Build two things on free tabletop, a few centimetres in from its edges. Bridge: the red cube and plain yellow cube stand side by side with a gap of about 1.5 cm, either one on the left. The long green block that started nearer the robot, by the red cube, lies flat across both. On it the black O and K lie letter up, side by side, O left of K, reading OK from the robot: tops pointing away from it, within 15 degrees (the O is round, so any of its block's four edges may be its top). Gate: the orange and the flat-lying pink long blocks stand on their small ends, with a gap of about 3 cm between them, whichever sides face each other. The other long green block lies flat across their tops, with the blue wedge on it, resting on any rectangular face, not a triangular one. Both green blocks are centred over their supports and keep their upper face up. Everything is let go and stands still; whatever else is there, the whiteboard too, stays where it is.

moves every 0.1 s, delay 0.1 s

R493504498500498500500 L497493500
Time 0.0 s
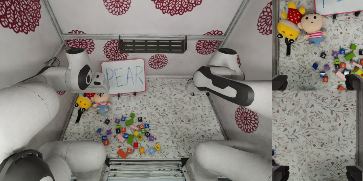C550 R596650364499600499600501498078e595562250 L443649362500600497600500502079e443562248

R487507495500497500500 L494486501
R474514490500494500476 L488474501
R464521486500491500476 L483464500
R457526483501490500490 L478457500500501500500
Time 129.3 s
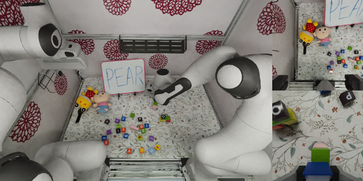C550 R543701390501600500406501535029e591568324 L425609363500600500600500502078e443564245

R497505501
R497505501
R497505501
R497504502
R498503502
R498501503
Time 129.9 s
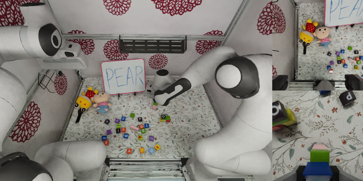C550 R542702389501600499406501535029e591568324 L425609363500600500600500502078e443564245

R499500503
R499499503
R499499502
hold
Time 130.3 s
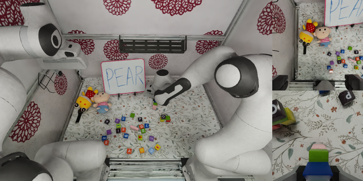C550 R542702390500600499406500535029e591569325 L425609363500600500600500502078e443564245

hold
hold
hold
R501500499500500500531
R501500499500500500531
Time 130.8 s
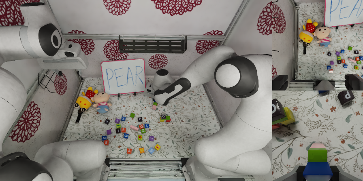C550 R542702390500600500406500535032e591569325 L425609363500600500600500502078e443564245

R501500499500500500524
hold
hold
hold
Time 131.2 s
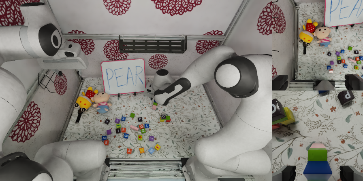C550 R542702390500600500406500535059e591569325 L425609363500600500600500502078e443564245

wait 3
R503496496499500499500
R505493493
R505485493
R504478494
R502467494499498499500
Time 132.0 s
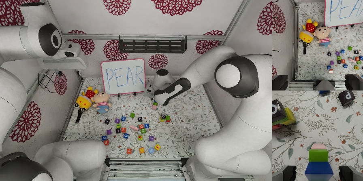C550 R542702390500600499406501535059e591568324 L425609363500600500600500502078e443564245

R500461493499495499500
R488464488501489499500
R477471483502485499500
R466482479503481499494
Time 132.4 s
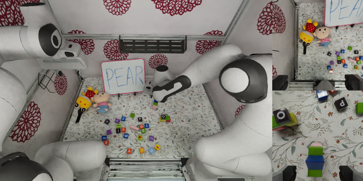C550 R539693390501600500405501531059e590565318 L425609363500600500600500502078e443564245

R460491477502480499494
R465495480502482499500
R465499483503481499500
R463501486504479500500
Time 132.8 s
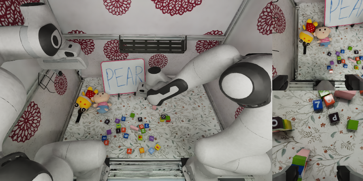C550 R528690384501600503401501515052e587564316 L425609363500600500600500502078e443564245

R464502489504481501500
R458504490503480502500
R454506490503480502500
R457506492503482502500
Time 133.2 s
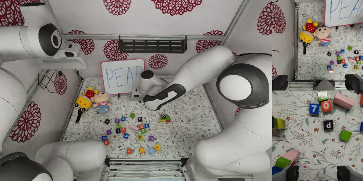C550 R518691379502600508400502496052e584565316 L425609363500600500600500502078e443564245

R455508491503481502500
R454509490503481503500
R459508491502483503500
R457509490502483503500
